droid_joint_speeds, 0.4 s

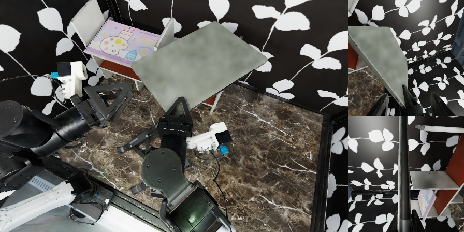R joints 67 91 88 -3 49 91, 311 55 420, 96 26 -8, -6 -8 -99, 12. L joints -25 47 64 -16 5 -70, 268 166 461, 87 -50 2, -18 -29 94, 56. Camera 134 -8 783, 36 16 -92, 41 -91 0

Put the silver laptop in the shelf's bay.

[0.00, 0.00, 0.00, -0.01, 0.00, 0.00, 1.00, 0.00, 0.00, 0.00, 0.00, 0.00, 0.00, 0.42]
